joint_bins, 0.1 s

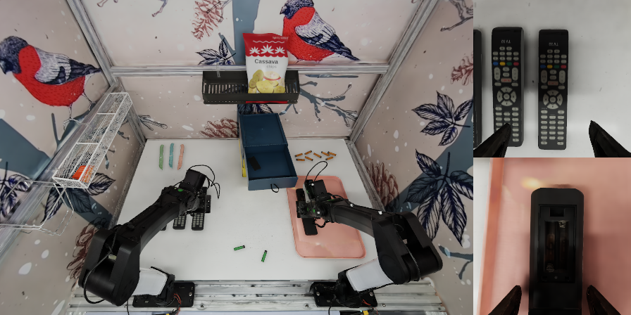R joints 16 86 37 -14 7 12, 310 -236 21, 44 2 -90, 4 -100 0, 67. L joints -20 79 50 -38 -8 -19, 295 221 90, 39 2 -92, 1 -100 -2, 79. Camera -116 53 880, 64 1 -77, 0 -100 -1

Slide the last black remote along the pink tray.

128 128 128 128 128 128 176 128 128 128 127 128 128 213
